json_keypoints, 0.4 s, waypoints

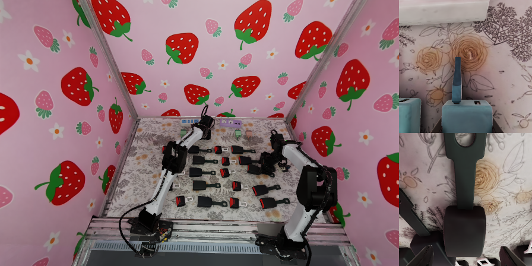R 360 -232 60, 2 28 -96, -99 12 1, 65. L 582 125 17, 51 6 -86, 10 -100 -1, 39. Camera -108 49 903, 62 9 -78, 13 -99 -1
{"right": {"points": [357.1, -266.6, 175.1, 401.8, -237.7, 59.4, 317.4, -227.3, 60.7]}, "left": {"points": [520.0, 118.1, 119.7, 584.4, 95.6, 16.6, 578.7, 154.8, 17.3]}}

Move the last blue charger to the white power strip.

{"right": {"points": [357.2, -266.3, 174.9, 402.1, -237.5, 59.2, 317.3, -227.2, 60.5]}, "left": {"points": [517.6, 115.5, 132.6, 582.9, 82.1, 29.4, 575.1, 163.1, 30.2]}}
